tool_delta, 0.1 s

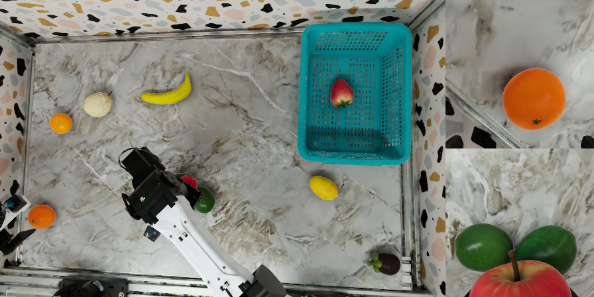R -191 743 -63, -8 99 -13, -86 0 52, 57. L -655 759 -134, 8 99 15, 70 5 -71, 92. Camera 854, -12 99 7, 99 12 0

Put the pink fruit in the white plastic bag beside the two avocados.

R500499499500500500489 L492507493495498498501
